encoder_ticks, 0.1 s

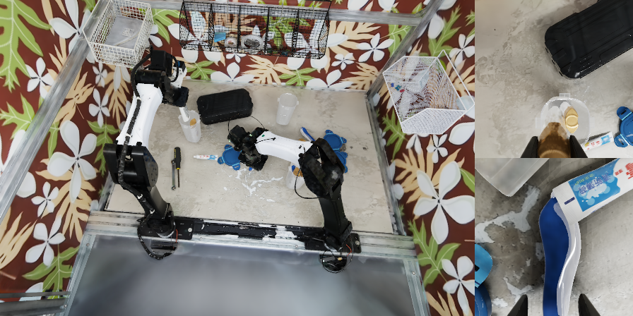R joints 50 121 90 -54 12 75, 288 -4 22, 20 -8 -98, -42 -91 -1, 42. L joints 0 98 100 -62 6 9, 421 284 238, 50 -11 -86, -20 -98 1, 24. Camera -178 43 944, 47 2 -88, 7 -100 2
2620,3429,3067,1439,2185,2905,42,2045,3160,3183,1346,2119,2155,24

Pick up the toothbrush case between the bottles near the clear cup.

2620,3433,3054,1453,2188,2909,32,2048,3142,3145,1370,2119,2154,20
